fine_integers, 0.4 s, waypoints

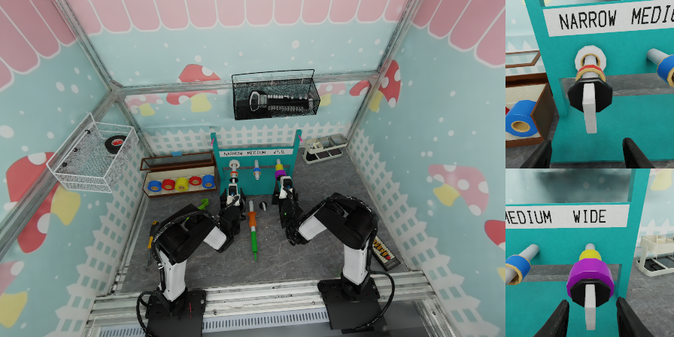R 395 -115 147, 100 -3 -1, -3 -100 -2, 43. L 390 96 116, 100 -2 -9, -2 -100 -7, 62. Camera -96 34 852, 64 -3 -77, -7 -100 -1
39546,-11547,14719,22280,-569,22080,4271,38961,9650,11590,-22925,965,-20925,6162

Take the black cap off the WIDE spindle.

39561,-11536,14611,22218,-423,22135,4370,39564,9253,14224,-22515,400,-22205,6206
